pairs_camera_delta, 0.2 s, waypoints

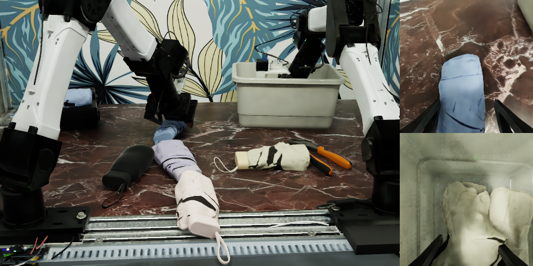R 222 -82 1260, -42 81 42, 6 -44 90, 68. L -63 -29 1181, 16 52 84, 97 9 -23, 80. Camera 416, 0 -94 -35

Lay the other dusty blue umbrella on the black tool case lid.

R: rotation rx=+0.1 ry=+0.0 rz=+0.0 grip=+1 | L: position x=-7 y=+14 z=+2 rotation rx=-1.1 ry=-0.6 rz=+0.2 grip=+1
